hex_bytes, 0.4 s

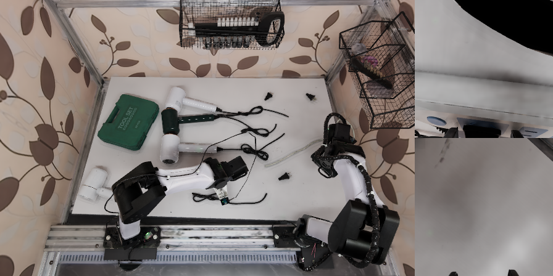R 426 852 337, 26 94 22, 62 1 -79, 33. L 15 901 331, -5 88 48, -95 10 -29, 37. Camera 946, -1 88 47, 100 2 0

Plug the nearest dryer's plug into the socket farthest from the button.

800800800800800800A127B67A362281985F76797E
